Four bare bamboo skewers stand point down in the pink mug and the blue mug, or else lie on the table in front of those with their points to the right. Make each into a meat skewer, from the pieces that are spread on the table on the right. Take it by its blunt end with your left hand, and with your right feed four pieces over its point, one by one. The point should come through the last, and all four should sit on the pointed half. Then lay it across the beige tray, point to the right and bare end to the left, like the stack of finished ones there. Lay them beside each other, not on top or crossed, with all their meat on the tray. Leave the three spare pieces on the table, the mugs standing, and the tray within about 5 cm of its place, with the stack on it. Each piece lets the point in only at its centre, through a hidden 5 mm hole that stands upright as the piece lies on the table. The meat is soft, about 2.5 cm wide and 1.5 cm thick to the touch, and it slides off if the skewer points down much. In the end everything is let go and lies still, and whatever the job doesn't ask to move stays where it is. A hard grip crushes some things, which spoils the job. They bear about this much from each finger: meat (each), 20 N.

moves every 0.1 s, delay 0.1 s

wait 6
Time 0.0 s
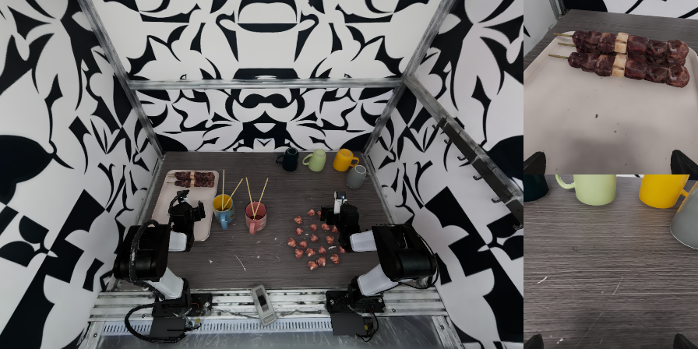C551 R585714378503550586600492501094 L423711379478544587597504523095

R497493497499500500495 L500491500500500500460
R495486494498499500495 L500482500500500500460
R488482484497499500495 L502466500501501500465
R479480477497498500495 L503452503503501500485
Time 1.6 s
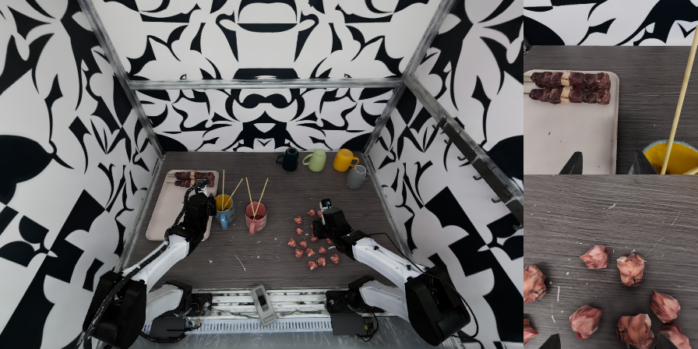C551 R567711356496578563599493515068 L451686374495542591600505503040

R490502485487497501495 L527481498508502500500
R488502485486497501495 L537481497509504499500
R490500489489497501495 L527482500508503499500
R491500489490498502495 L526485500508503499500
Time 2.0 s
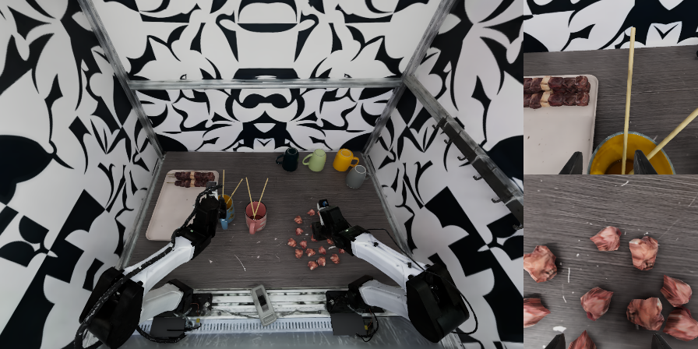C551 R565712353495584555598495518062 L461685372500539592600506497040

R491500488490498502495 L530485500509505499500
R490500488490498501495 L536485499510506498500
R488500488490497501495 L540486498511509498500
R489500488491498501500 L540487498511510499500
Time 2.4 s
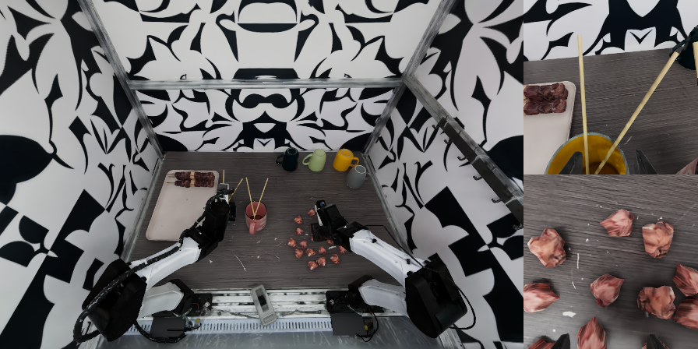C551 R564713350493588547598496520055 L472684370508535593599506489040

R492499490493499501500 L528487499510508499500
R492499491495499501500 L527489499510508500500
R492498491496500501500 L528490499510510500500
R493498493497500502500 L533491498510512500500
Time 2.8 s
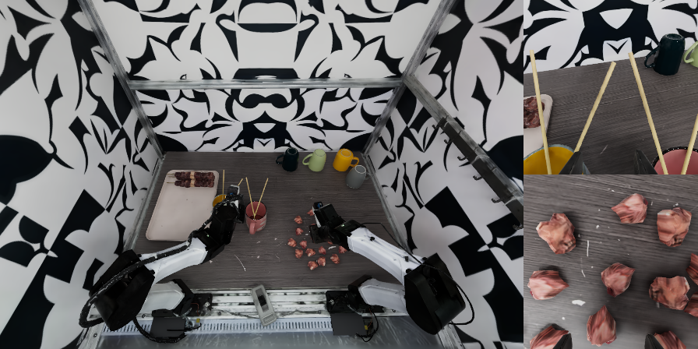C551 R561714347493591541597497523054 L483683369519528594597507478040

R495497496 L533491498509512500500
R497496498 L530489499509511500500
R497496499 L527489499509510499500
R497496499 L520488500508508499500
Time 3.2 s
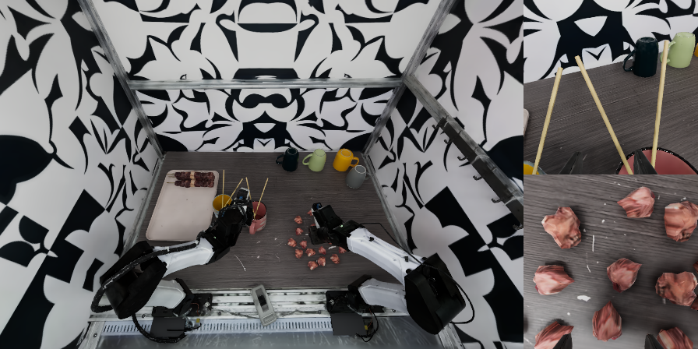C551 R561714346492591541597498523054 L491684369528525593595510469040

R497496499 L518487501507507498500
R497496499 L517487501507506498500
R498497500 L516488501506505499500
R499499499 L515488501505504499500
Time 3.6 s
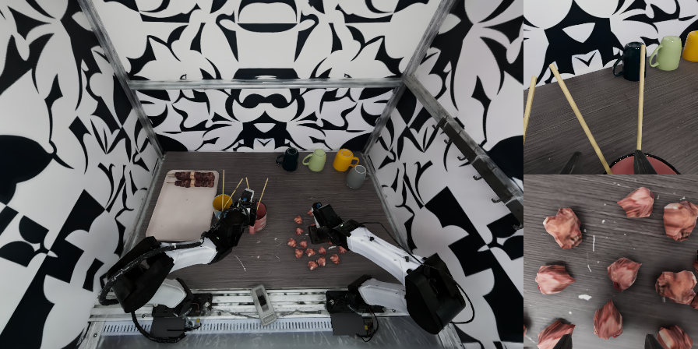C551 R561713346492591540598499522054 L495684369533522592593511464040

R500499500 L514486502505504498500
R500499500 L514485504505503498500
L515485506505502498500
L515485507505502497500
